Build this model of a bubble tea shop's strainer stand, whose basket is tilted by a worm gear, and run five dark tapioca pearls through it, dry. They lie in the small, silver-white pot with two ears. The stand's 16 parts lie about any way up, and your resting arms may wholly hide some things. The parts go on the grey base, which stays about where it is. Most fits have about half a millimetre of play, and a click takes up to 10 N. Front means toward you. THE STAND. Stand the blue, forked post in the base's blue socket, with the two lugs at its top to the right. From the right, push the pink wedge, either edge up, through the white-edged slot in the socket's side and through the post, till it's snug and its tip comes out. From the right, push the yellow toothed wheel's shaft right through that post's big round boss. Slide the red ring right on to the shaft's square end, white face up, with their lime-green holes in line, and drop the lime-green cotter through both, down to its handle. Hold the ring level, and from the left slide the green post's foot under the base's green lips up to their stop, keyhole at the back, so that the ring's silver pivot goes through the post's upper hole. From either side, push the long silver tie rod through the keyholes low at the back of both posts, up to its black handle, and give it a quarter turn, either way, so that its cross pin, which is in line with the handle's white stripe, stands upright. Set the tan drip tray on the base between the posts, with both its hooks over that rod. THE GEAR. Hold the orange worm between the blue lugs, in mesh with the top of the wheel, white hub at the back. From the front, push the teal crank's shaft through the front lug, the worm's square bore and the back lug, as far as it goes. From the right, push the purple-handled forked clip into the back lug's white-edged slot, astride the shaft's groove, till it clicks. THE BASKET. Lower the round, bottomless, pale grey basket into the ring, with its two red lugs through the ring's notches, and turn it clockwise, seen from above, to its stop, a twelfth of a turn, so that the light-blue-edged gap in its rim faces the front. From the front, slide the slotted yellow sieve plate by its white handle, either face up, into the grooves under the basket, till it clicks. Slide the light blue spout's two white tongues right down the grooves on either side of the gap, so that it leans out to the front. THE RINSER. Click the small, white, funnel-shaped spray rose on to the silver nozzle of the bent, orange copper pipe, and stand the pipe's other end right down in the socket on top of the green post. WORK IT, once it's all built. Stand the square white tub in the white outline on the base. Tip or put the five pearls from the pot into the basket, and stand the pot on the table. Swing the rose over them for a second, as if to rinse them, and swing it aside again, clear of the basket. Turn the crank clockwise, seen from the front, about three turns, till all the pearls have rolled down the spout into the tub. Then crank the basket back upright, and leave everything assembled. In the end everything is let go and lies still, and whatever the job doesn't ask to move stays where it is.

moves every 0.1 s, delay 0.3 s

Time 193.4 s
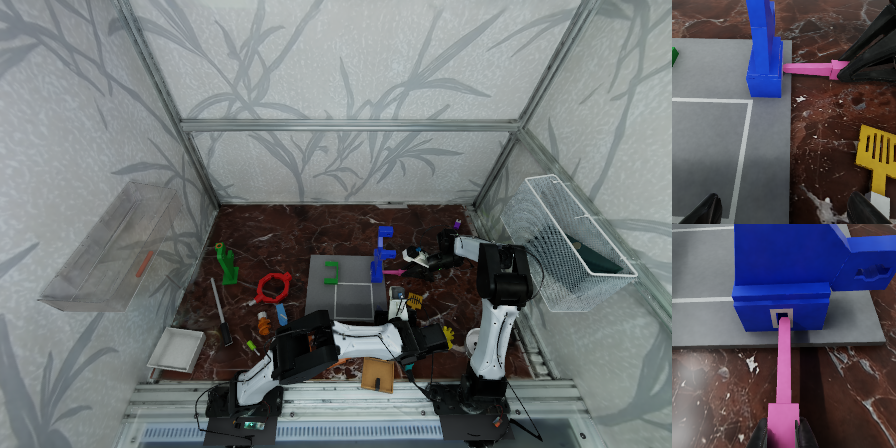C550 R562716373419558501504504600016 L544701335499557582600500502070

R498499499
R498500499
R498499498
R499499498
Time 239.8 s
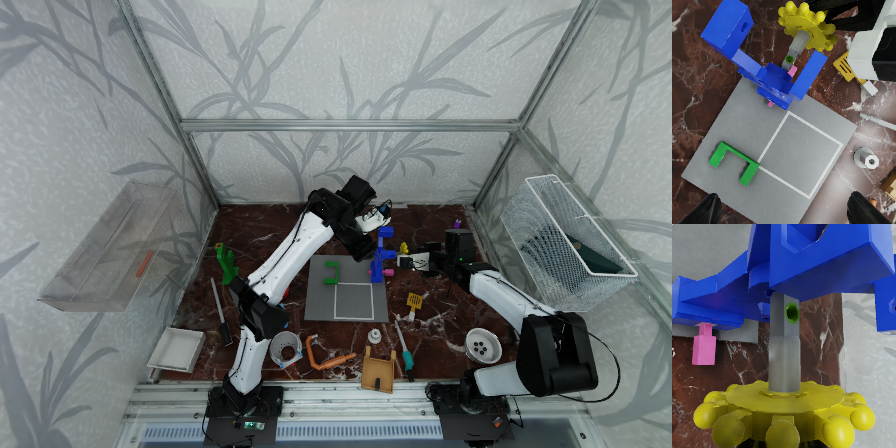C550 R562686374448559561501429570024 L522656359537590522551500414070

R508508502499506496490
R506507502499505496490
R506507502499505496490
R506507502499504497490
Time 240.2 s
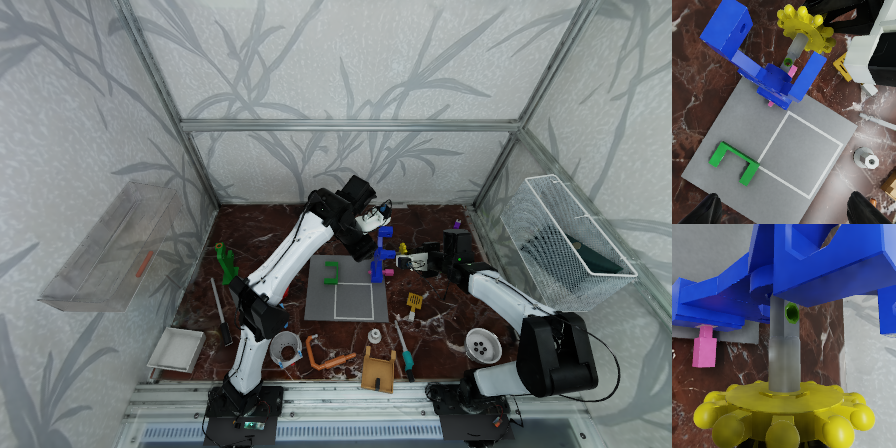C550 R562687374449560562501429570024 L522656359537590522551500414070

R507506502499503497490
R507506501499503497490
R506506501499503497490
R506506501499503498490
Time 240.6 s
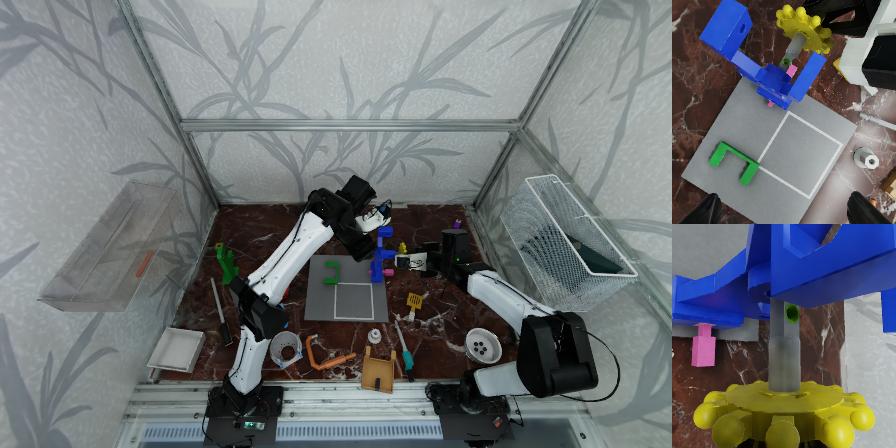C550 R562687374451561562502429571024 L522656359537590522551500414070

R506506501499502498490
R506505501499502498490
R506505501
R505505501
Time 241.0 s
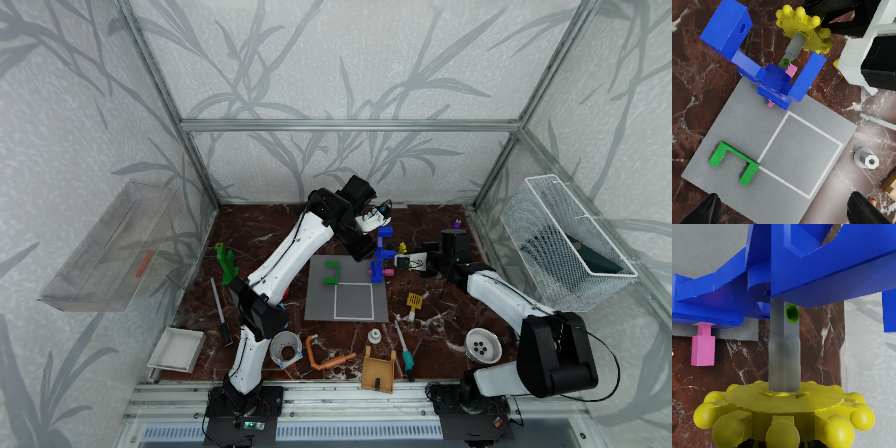C550 R562687374451561563502429571024 L522656359537590522551500414070

R505505501
R505505500
R504505500
R504504500
R503504500
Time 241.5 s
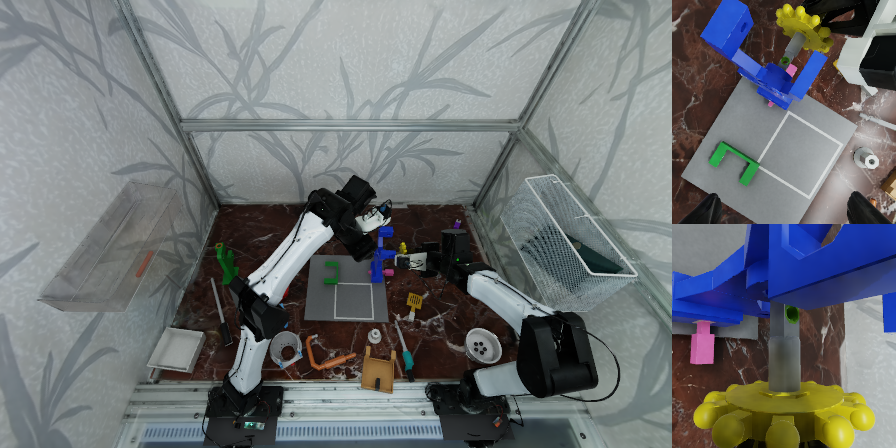C550 R562687374452561563502429571024 L522656359537590522551500414070

R502504499
R501504499
R501503499
R500503499
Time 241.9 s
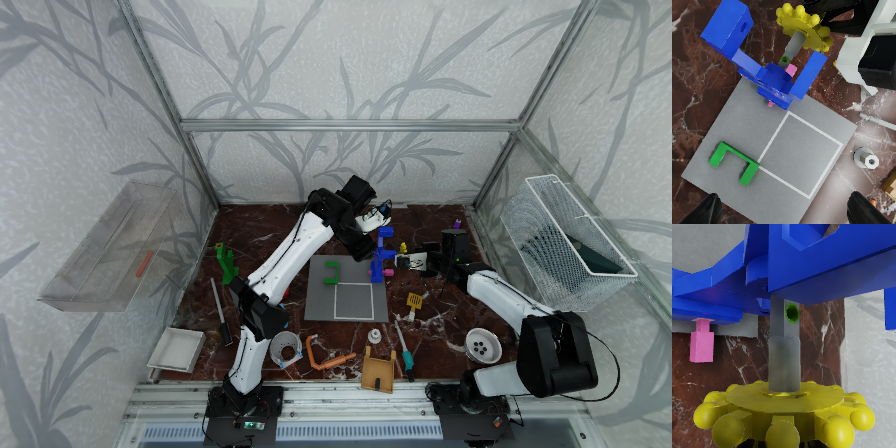C550 R562687374453562563502429570024 L522656359537590522551500414070

R500502499
hold
hold
hold
hold
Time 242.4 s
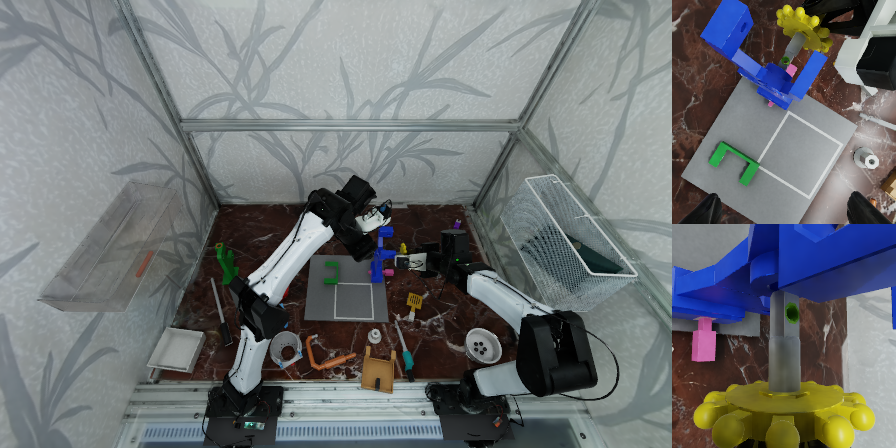C550 R562688374453562563501430571024 L522656359537590522551500414070

R500501500
hold
hold
R499500500
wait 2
R499500501
R498500501
R497500501
R497499501
R496498501
R496497501
R496497501
R497497501
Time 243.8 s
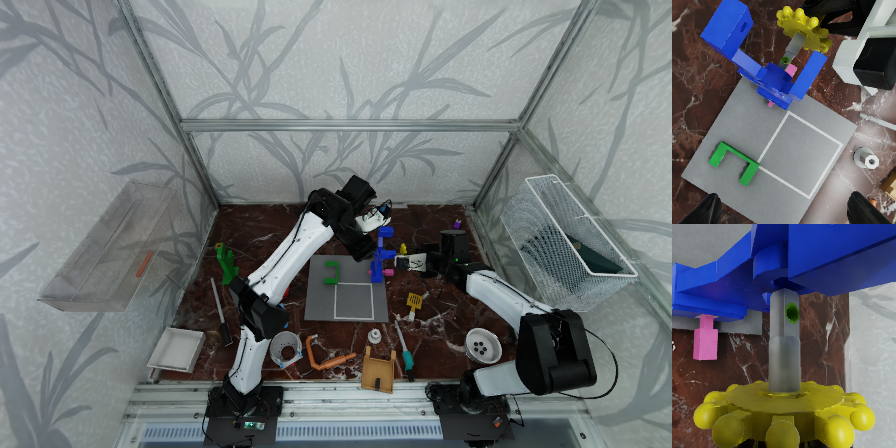C550 R563689374454563563501430571024 L522656359537590522551500414070

R497497501
R497497501
R497497501
R498497501
R498497501
R499497501
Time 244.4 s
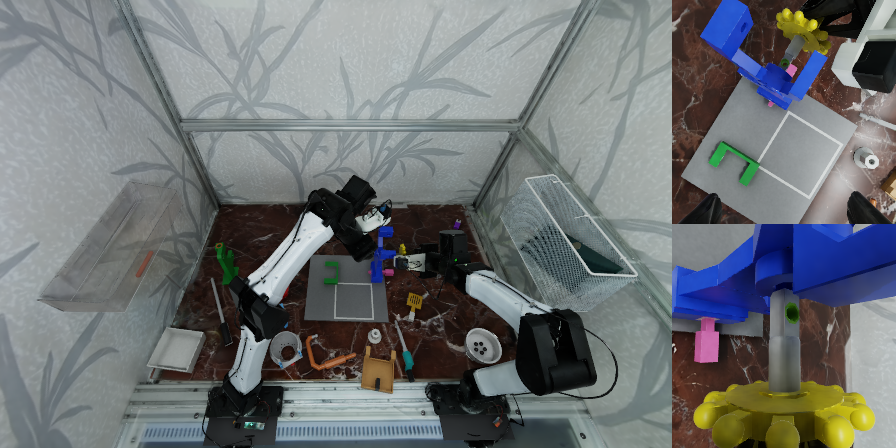C550 R562689374454563562501430572024 L522656359537590522551500414070

R499497501
R499497501
R499497501
R499497501
R499497501
R499497501
R499498501
R499498501
R499498501
R499498501
R499498501
R499498500
R499498500
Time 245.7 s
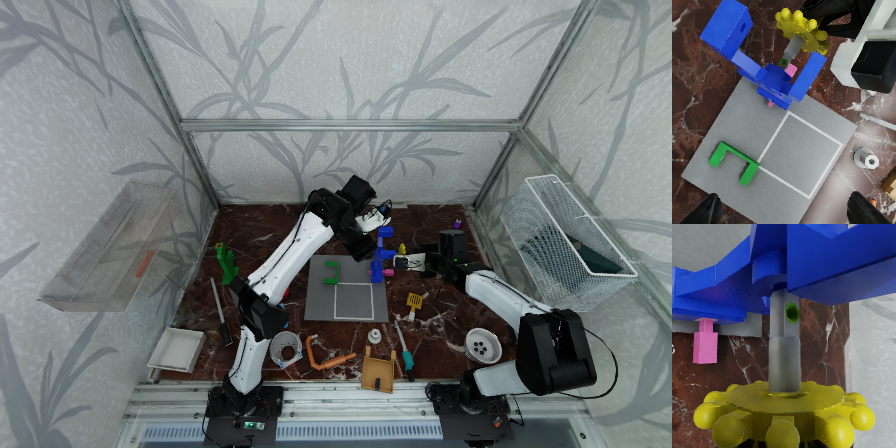C550 R562689375454563563502430571024 L522656359537590522551500414070

R499498501
hold
hold
R497499502501501500490
R494500503
R492500503
R489500502
R500500500500500500490
R500500500
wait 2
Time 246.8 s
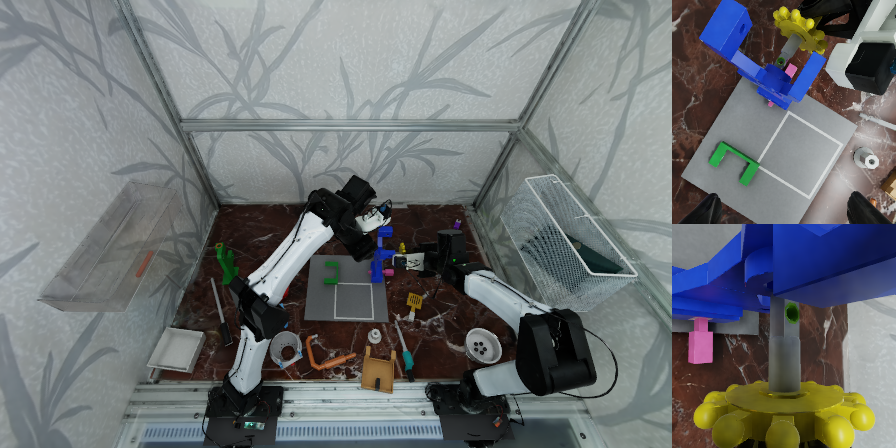C550 R562689375456563564503429571024 L522656359537590522551500414070

R502503497499500499490
R506506495497501498490
R505506495497501498490
R505505495497501498490
R503505494497500499490
R502504494
R502497499501501500490
R502490504504502500490
R502497499501501499490
R502505494497501498490
R503512489494500497490
R503517486492500497490
R503519485492500496490
R500510489495499498490
R498502493498499500490
R497499494499499500490
R496497495500499500490
R496497495
R496497495
R497497495
R496497495
R497498495
R497498495
R497499496
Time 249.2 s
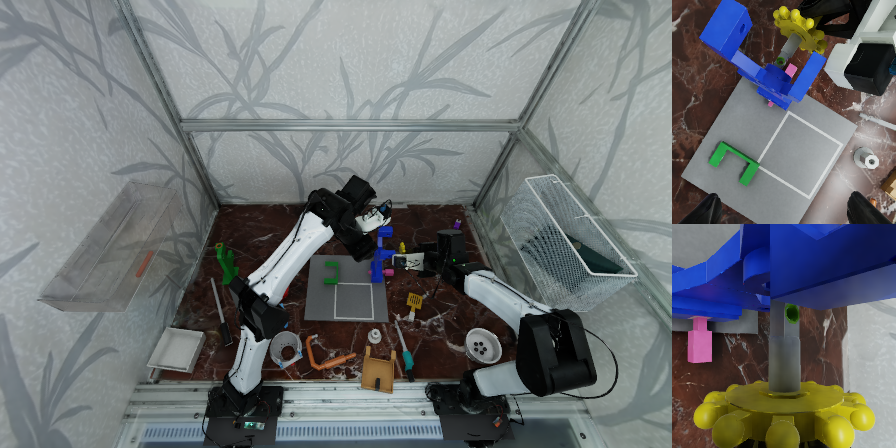C550 R562688375457563565503429571024 L522656359537590522551500414070

R497500497
R497501498
R497501498
R497501498
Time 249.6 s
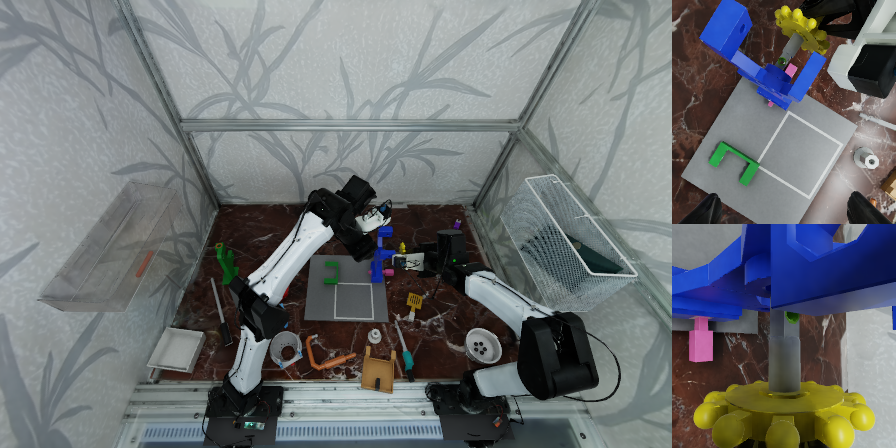C550 R562688375458563565502429571024 L522656359537590522551500414070

R497501498
R495500500
R493499501501500501490
R493499502
R490500502
R500500500500500500490
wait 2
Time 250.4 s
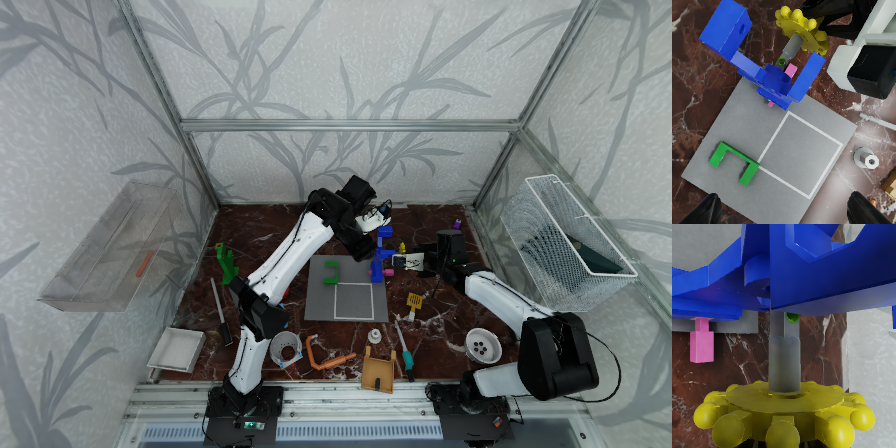C550 R562688374458563565503429571024 L522656359537590522551500414070

R501500500
R502500500
R502500500
R508501500500498501490
R513502500501497501490
R516502500501496501490
R520503502
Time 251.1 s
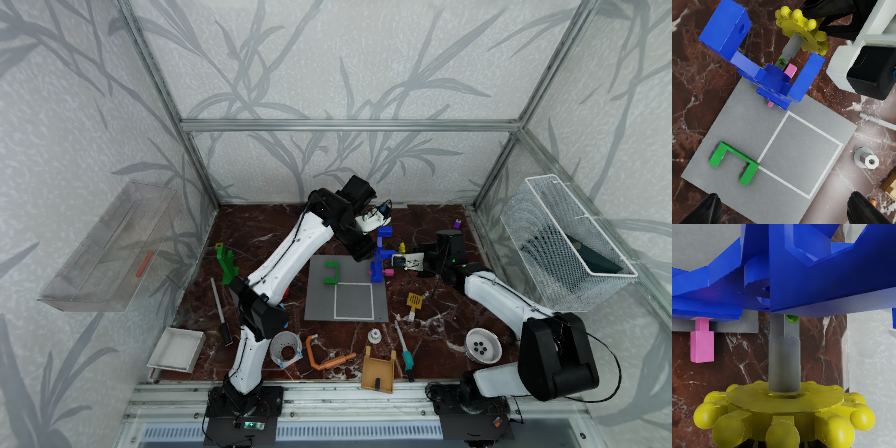C550 R562688374458563565504430571024 L522656359537590522551500414070

R518504502501499499490
R517506502501501497490
R517507503500503496490
R516508504500504495490
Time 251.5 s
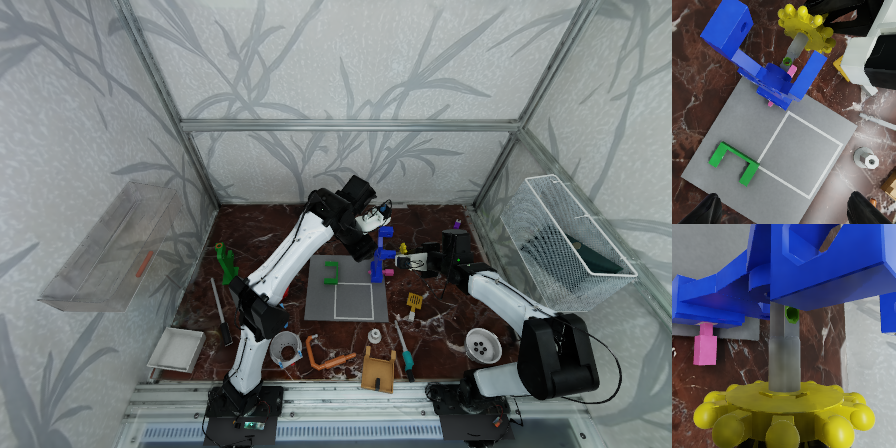C550 R562687374451561562503430571024 L522656359537590522551500414070

R516509504500505495490
R515509504500505495490
R513509504499505495490
R511508504499505495490
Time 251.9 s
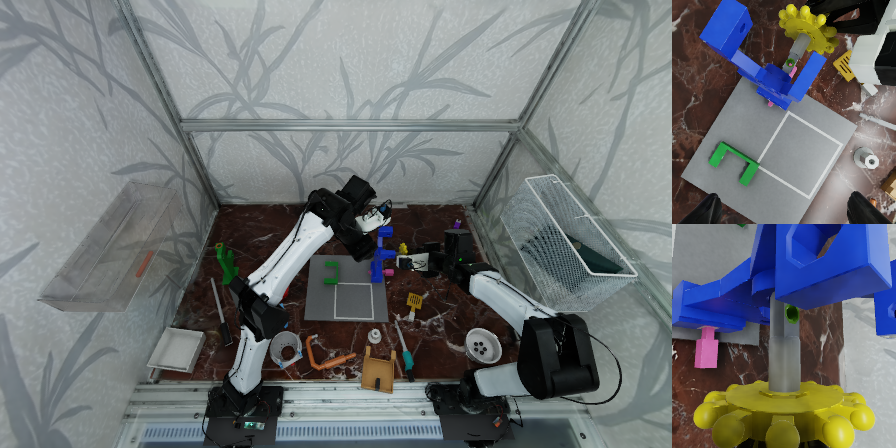C550 R562686373448560561501429570024 L522656359537590522551500414070

R511508504499506495490
R511508505499506496490
R510508505499506496490
R509508505499506496490
R509508505499506496490
R509508505499506496490
R509508505499506496490
R510508505499506496490
R510508505499506496490
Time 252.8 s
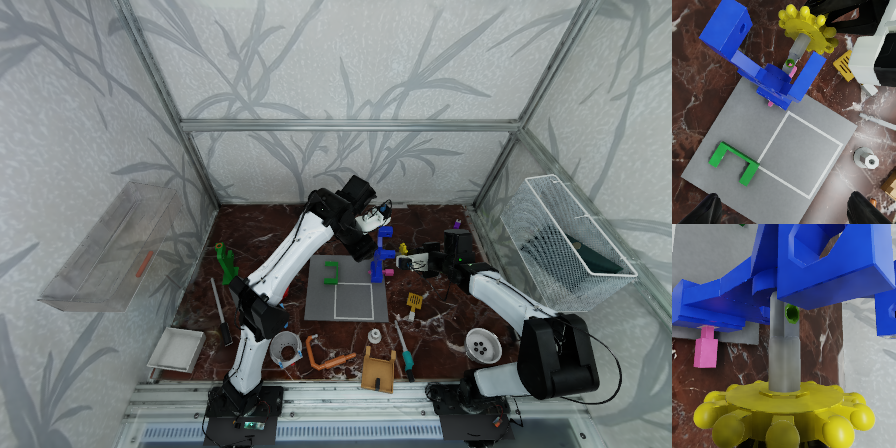C550 R562686373448560561501429570024 L522656359537590522551500414070

R509508505499506496490
R509508504499505497490
R508507503499504497490
R507507502499503498490
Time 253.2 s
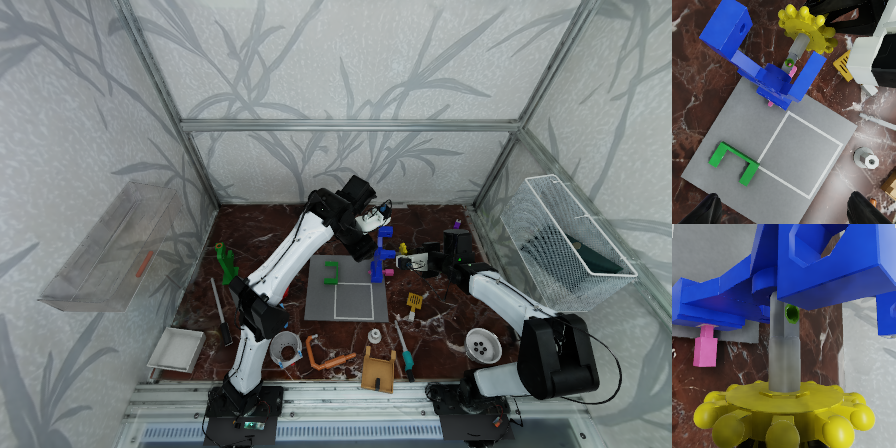C550 R562686373449560562501428570024 L522656359537590522551500414070

R505507501498502499490
R503506500
R502504500
hold
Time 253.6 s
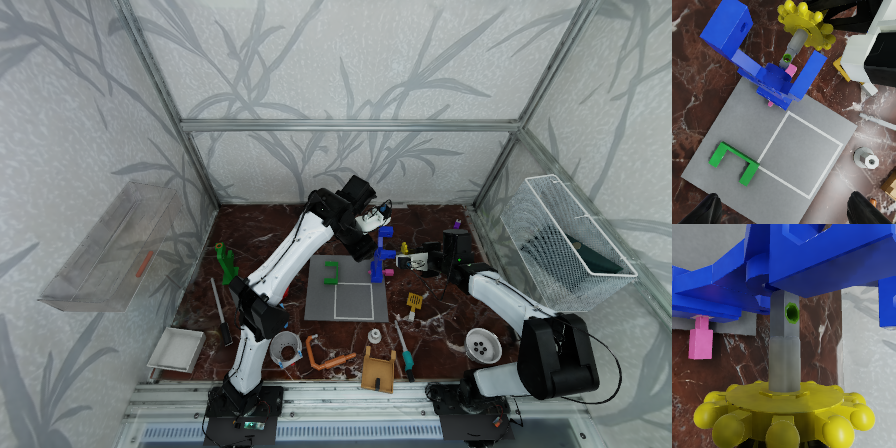C550 R563686374452561564501428569024 L522656359537590522551500414070

hold
hold
hold
hold
hold
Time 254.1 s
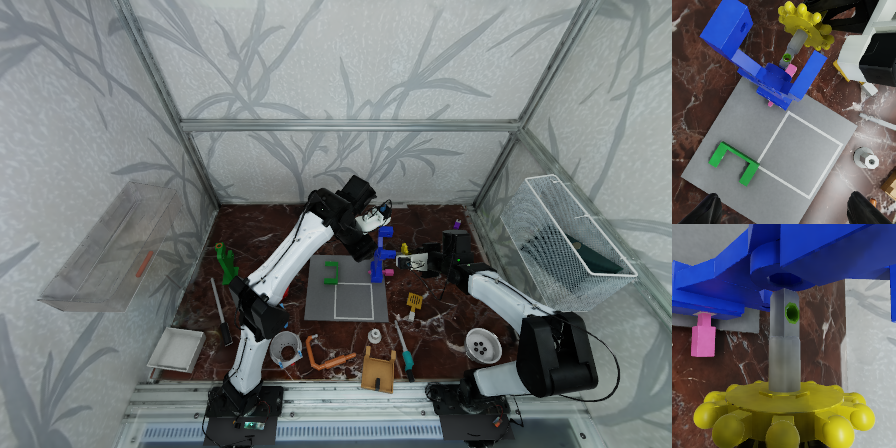C550 R563688374453562563501429570024 L522656359537590522551500414070

R497499499500500500490
R496499500
R496499500
R497499500
R497499499
R497499500
R497499500
R496499500
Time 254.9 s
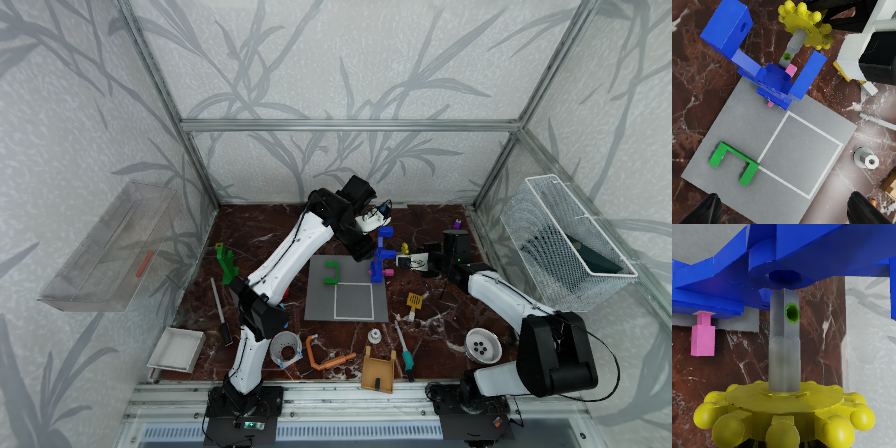C550 R564688374454562563502429571024 L522656359537590522551500414070

R496499500
R496499500
R497499501
R496499501
R497499501
R498499501
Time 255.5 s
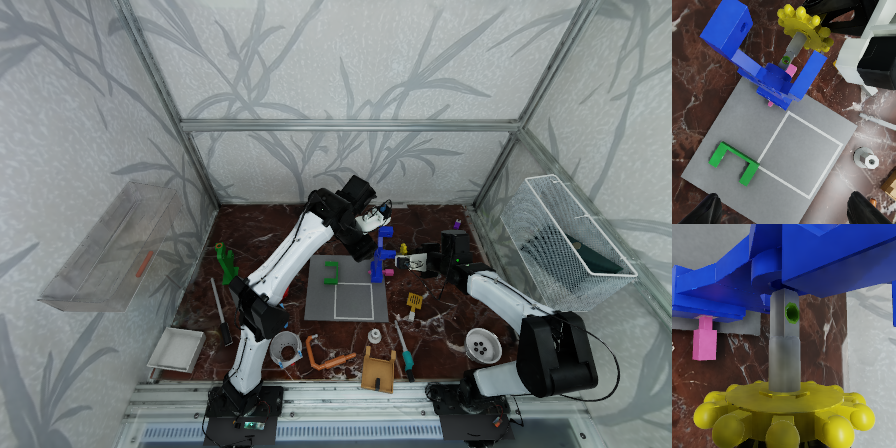C550 R563688374453562563502429571024 L522656359537590522551500414070

R499499501
R499499501
R499499501
R499499501
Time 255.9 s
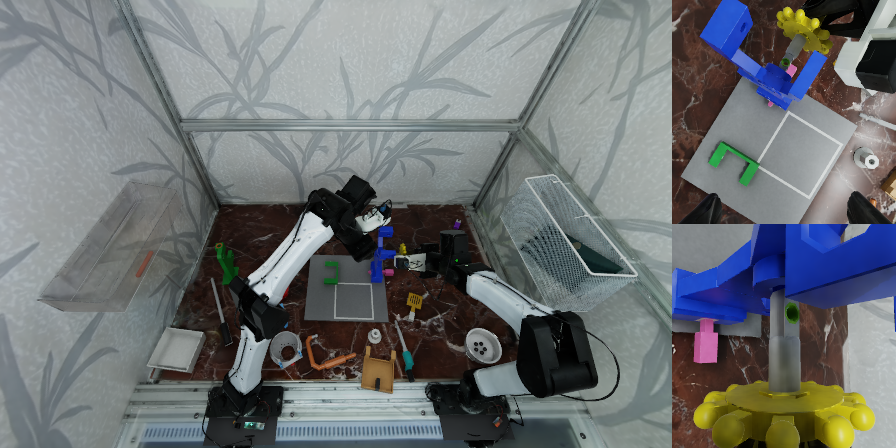C550 R562688374454562563502430571024 L522656359537590522551500414070

hold
hold
hold
hold
R498500501
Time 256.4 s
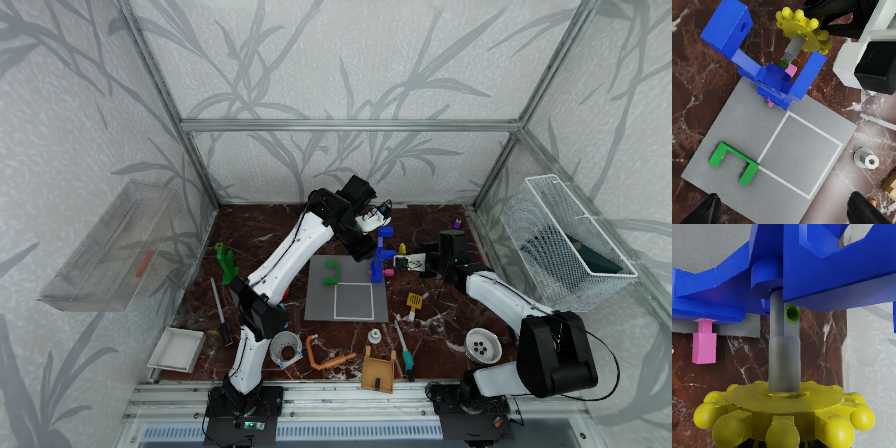C550 R562688374454562563502429571024 L522656359537590522551500414070

R496500502
R493500502
R492499502
R500500500
hold
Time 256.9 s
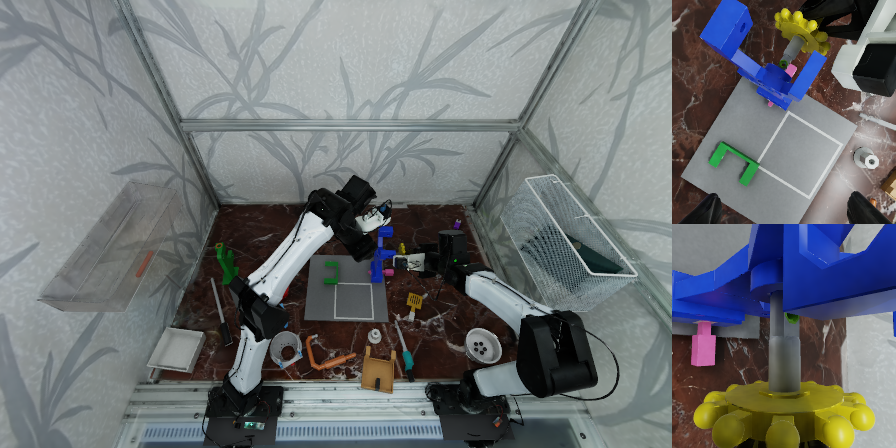C550 R561688374454562564502429570024 L522656359537590522551500414070

R500499499
R501499499
R501499498
R502498497
R502498498
R502499498
R502499498
R503486503505501501490
R505473509509502503490
R504473509509501503490
R502476508508501502490
R500476507508500503490
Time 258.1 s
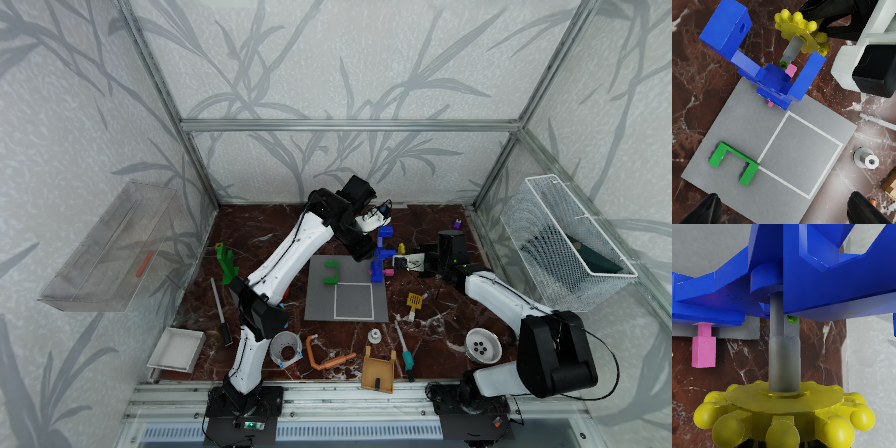C550 R561688374454562564502429570024 L522656359537590522551500414070

R499475507508500503490
R499483505506500502490
R500490502503500500490
R498495498501499500490
R496499493498497500490
R493493494500496502490
R490487496502495504490
R493483500505496504490
R495480504506498503490
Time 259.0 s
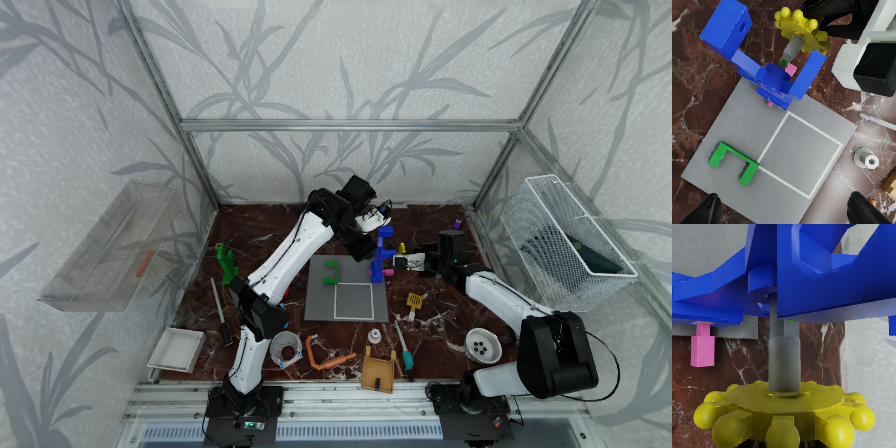C550 R561688374454562564502429570024 L522656359537590522551500414070

R496485503505498502490
R497488502504499502490
R498490501503499501490
R498493501502499501490
R499496500501500500490
R500499499500500499490
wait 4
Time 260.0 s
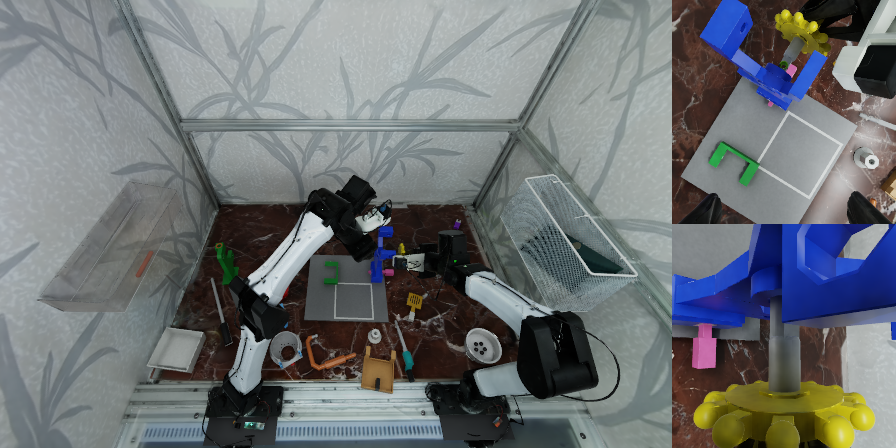C550 R561688374454562564502429570024 L522656359537590522551500414070

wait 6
R495493501502498502490
R491487503504497503490
R488486502504496504490
R485486502505495505490
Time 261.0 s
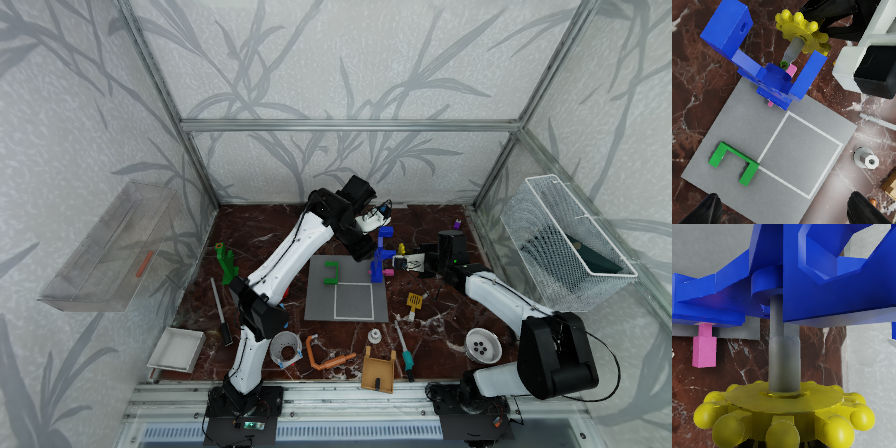C550 R561688374454562564502429570024 L522656359537590522551500414070

R485486502504495505490
R484486502504495505490
R485487502504495505490
R486487502504496505490
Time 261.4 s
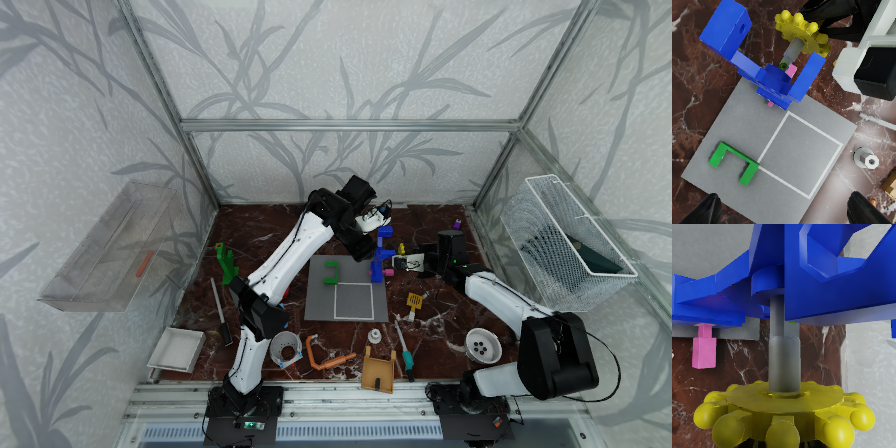C550 R561688374454562564502429570024 L522656359537590522551500414070

R489488503504497504490
R491489504503498504490
R493491503502498503490
R495494502501498503490
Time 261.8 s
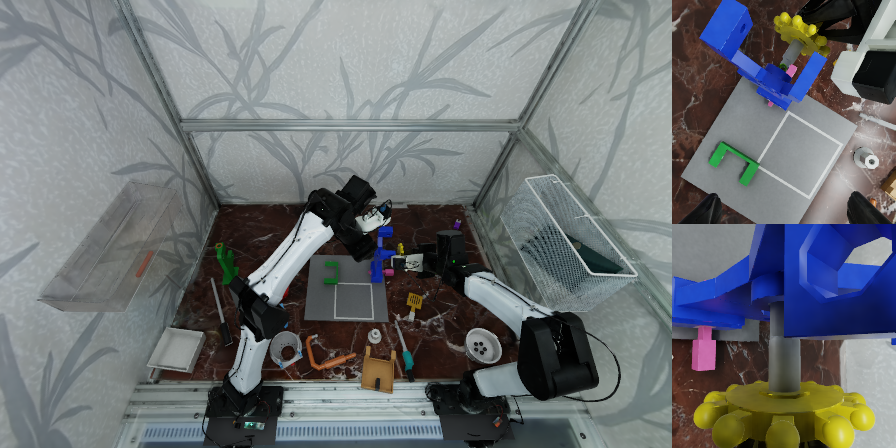C550 R560687374454562564501429570024 L522656359537590522551500414070

R496496501501499502490
R498499500500499502490
R499500499499500501490
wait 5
R497499500
R494498502501501500490
R492497502
R490498502
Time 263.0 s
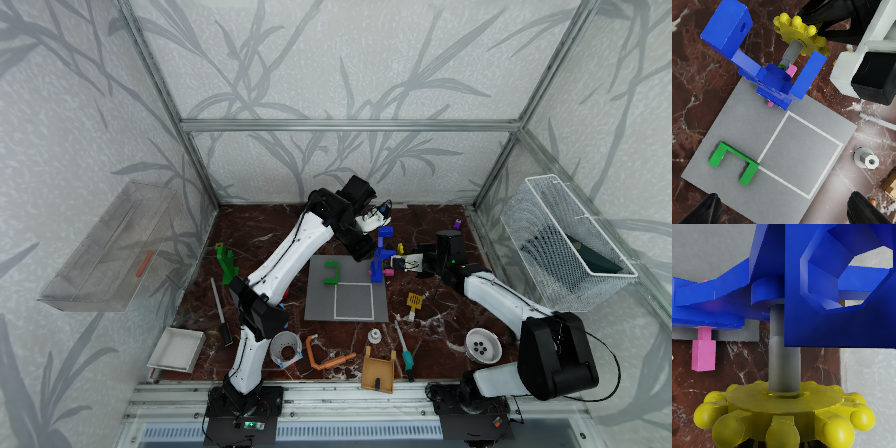C550 R560688374455562564502429570024 L522656359537590522551500414070

R492498503
R491498503
R490498503
R490498503
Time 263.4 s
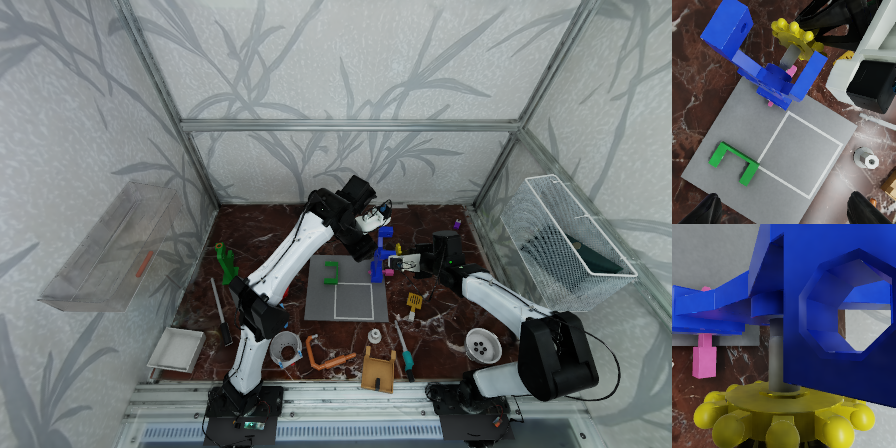C550 R558687374456562565502429570024 L522656359537590522551500414070

R489498503500499501490
R488499503
R487499504
R486499504500497502490
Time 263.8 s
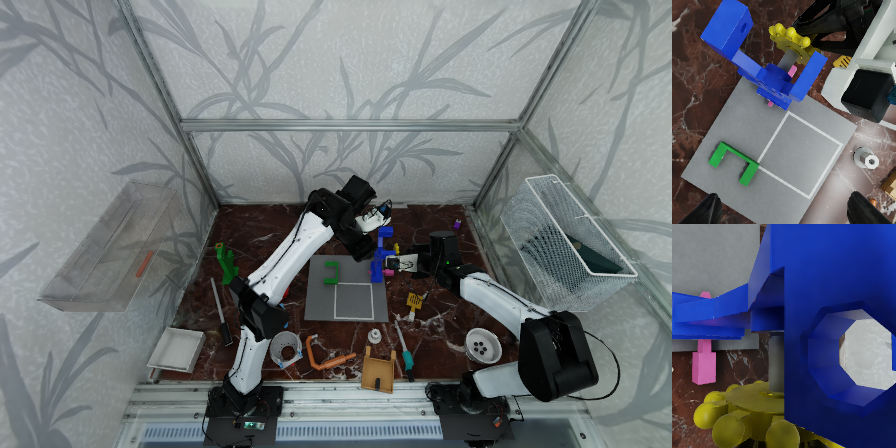C550 R557687374457562565502428570024 L522656359537590522551500414070

R484499504500497503490
R484499503500497503490
R482499502500496503490
R480500502500495503490
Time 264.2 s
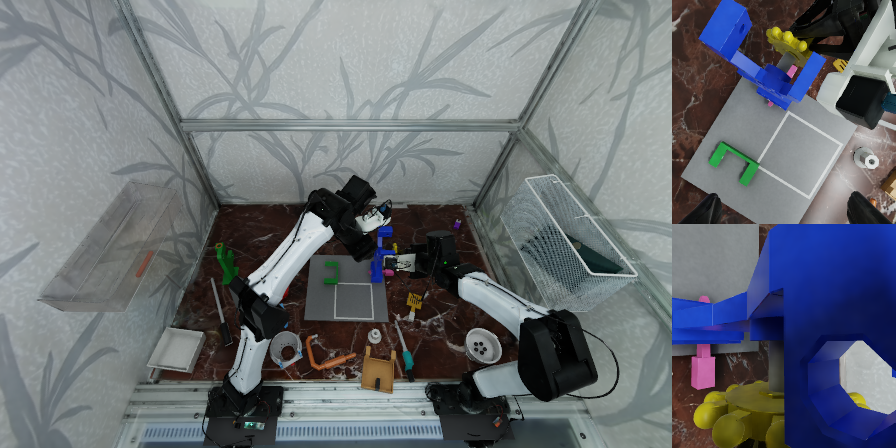C550 R555687374458563566502428570024 L522656359537590522551500414070

R500500500500500500490
hold
hold
hold
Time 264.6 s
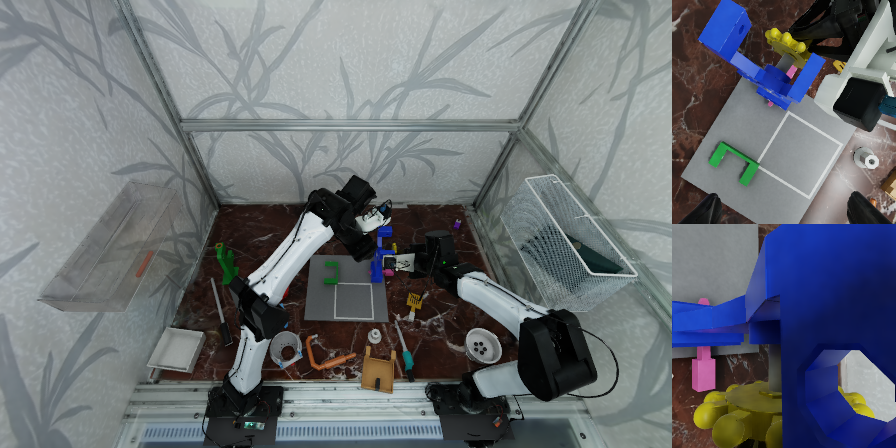C550 R555687374458563566503429570024 L522656359537590522551500414070

R497500500500496502490
R494500501501492504490
R489498500501491505490
R483496499502490506490
R481496499502492505490
R481497500502492504490
R480497500502493504490
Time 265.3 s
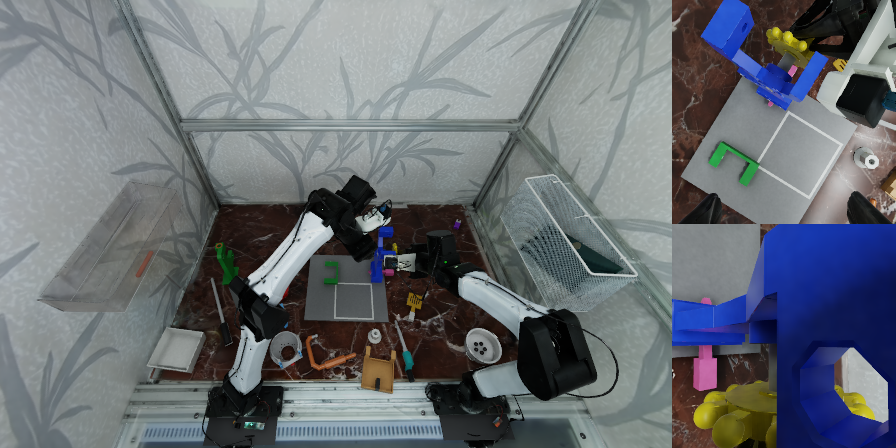C550 R555687374457563565503429571024 L522656359537590522551500414070

R479497500501493504490
R479497500501494504490
R479497500501494504490
R479497500501494504490
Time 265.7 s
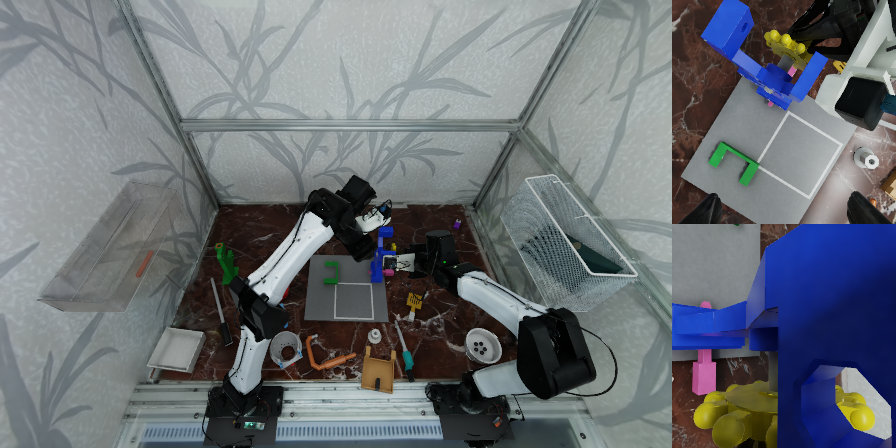C550 R554687374456562565502429570024 L522656359537590522551500414070

R479497500500494504490
R480497500500494504490
R481497499500495503490
R486498500500496503490
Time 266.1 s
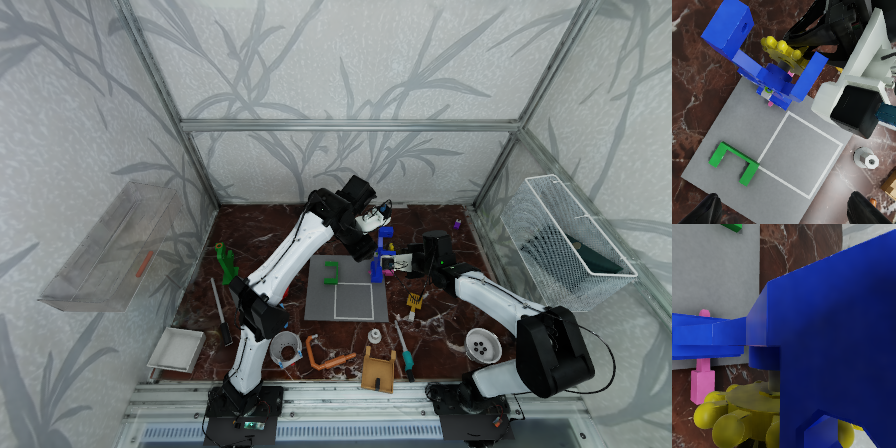C550 R553688374456562565502428570024 L522656359537590522551500414070

R490499501500497502490
R494500502500498501490
R494500502
R494500501
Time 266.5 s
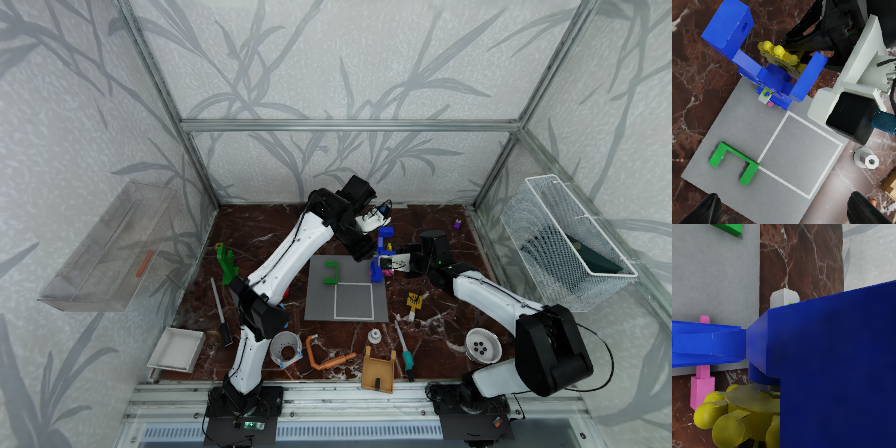C550 R551688374456562565502428570024 L522656359537590522551500414070

R494500501
R493500501
R493500501
R493500501
R494500502
R495500501
R496500501
R498500500
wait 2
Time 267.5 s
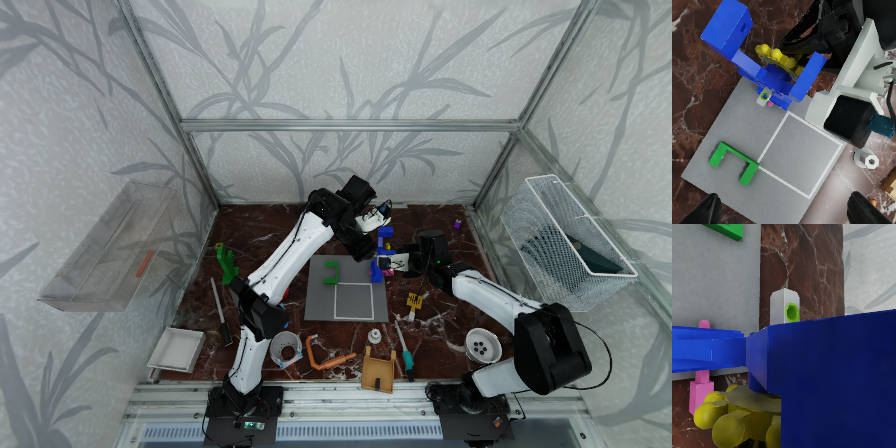C550 R550688374455562564502428570024 L522656359537590522551500414070

hold
R500500500500500501535 L500500500500500500492
R500500500500500501535 L500500500500500500492
R501500501500500500528 L500500500500500500495
R505501503500503499500
R506501503500503499500
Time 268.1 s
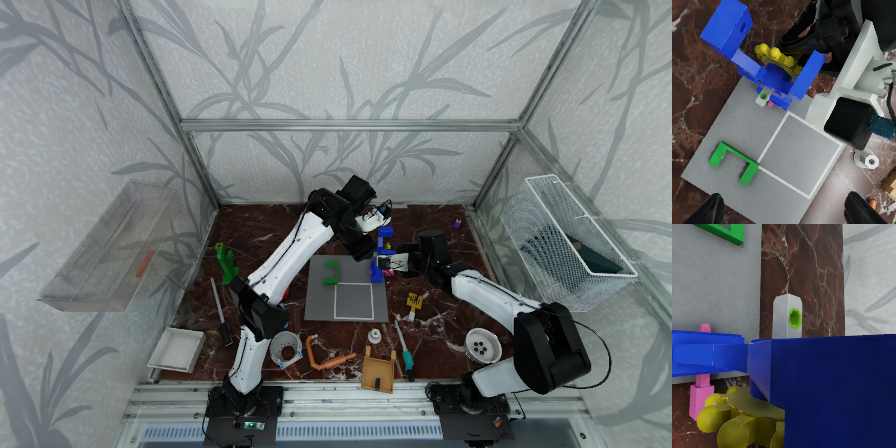C550 R549687374452561563501429570043 L522656359537590522551500414065

R506501503500503499500
R505501503500503499500
R505501503
R504501503
R503501502
R502500501
R506497489498500499500 L495501506501501499500
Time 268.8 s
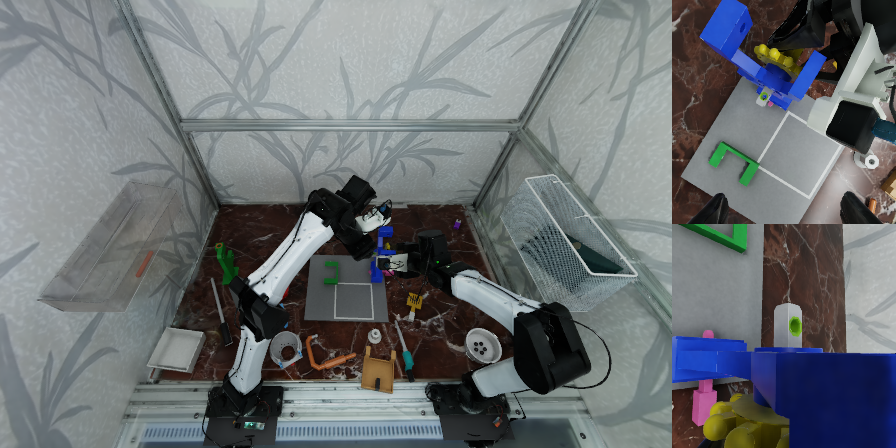C550 R548687374452561563501429570057 L522656359537590522551500414062

R511494477495499499500 L490502512503502499500
R513486471493500501500 L479507518503502500500
R513480468493500503500 L468505522504501500500
R509485471492500504500 L470497519505501499500
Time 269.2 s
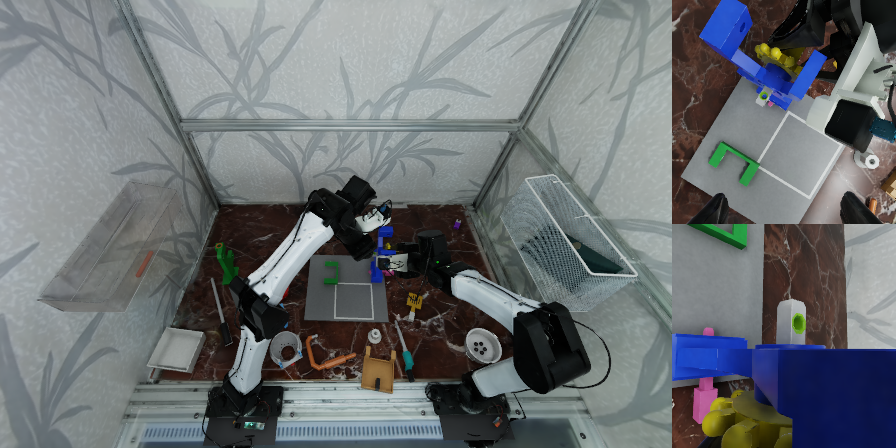C550 R549688374453562563501429571057 L522656359537590522551500414062

R503486473489501507500 L469494516506501498500
R498483475487503510500 L469495514506502499500
R495477477488504512500 L468499512504501499500
R493471477488505514500 L465502512504500500500
